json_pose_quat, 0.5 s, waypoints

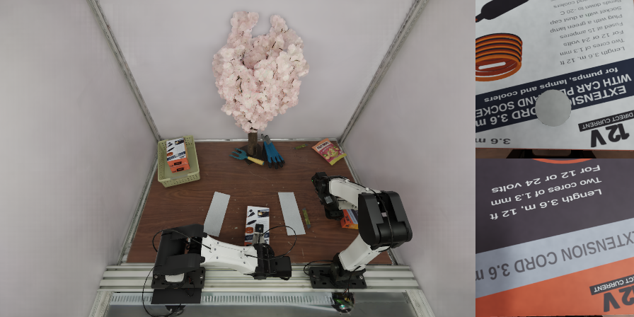R 241 -375 46, -10 -54 -84, -99 13 4, 39. L 94 1 47, 53 -3 -85, -11 -99 -3, 39. Camera -120 59 887, 64 2 -77, 0 -100 -2
{"right": {"position": [0.241, -0.375, 0.046], "rotation": [0.226, 0.637, -0.715, 0.176], "gripper": 0.039}, "left": {"position": [0.094, 0.001, 0.047], "rotation": [0.001, -0.960, 0.057, -0.275], "gripper": 0.039}}

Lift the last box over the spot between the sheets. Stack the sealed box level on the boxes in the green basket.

{"right": {"position": [0.244, -0.372, 0.058], "rotation": [0.218, 0.634, -0.719, 0.182], "gripper": 0.036}, "left": {"position": [0.097, -0.003, 0.062], "rotation": [-0.006, -0.956, 0.055, -0.288], "gripper": 0.036}}
